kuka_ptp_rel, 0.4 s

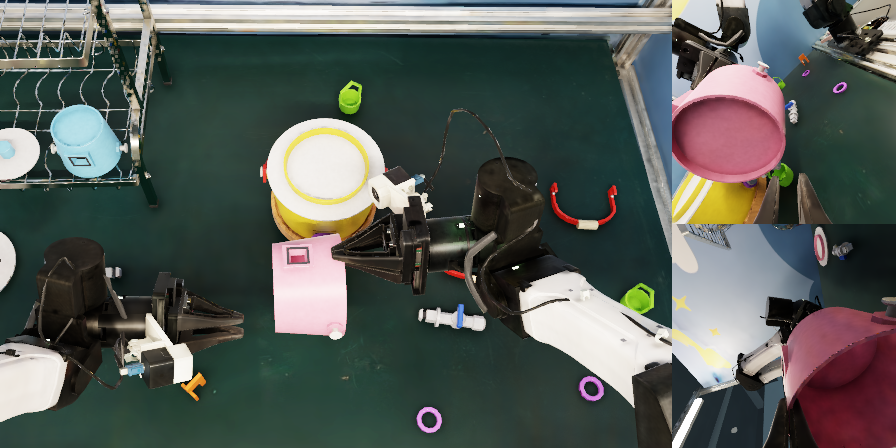R joints 19 89 40 32 -75 91, 268 -45 218, -6 100 -7, -28 -9 -96, 3. L joints -14 88 20 41 76 72, 215 84 132, -2 -99 -12, -71 10 -70, 14. Camera -4 4 866, 43 -6 -90, -3 -100 5

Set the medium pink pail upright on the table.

R: PTP_REL {A1 0.00, A2 0.00, A3 0.00, A4 0.00, A5 -0.13, A6 0.00}
R: GRIP(0.0)
L: PTP_REL {A1 -0.04, A2 -0.04, A3 -0.11, A4 0.38, A5 -0.11, A6 -0.23}
L: GRIP(14.2)
